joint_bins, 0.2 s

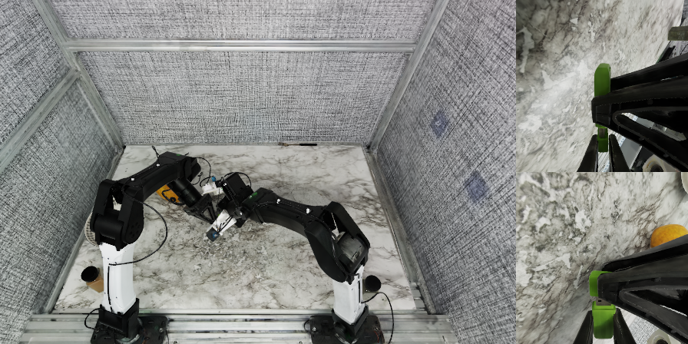R joints 46 109 77 -22 -7 -99, 331 57 107, 34 48 -81, 45 67 59, 17. L joints -16 123 96 -79 44 22, 302 92 108, -40 -59 -70, -37 -59 71, 7. Camera -138 -56 893, 64 0 -77, 0 -100 0

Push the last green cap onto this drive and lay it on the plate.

128 128 128 128 128 128 0 128 128 128 128 127 128 0
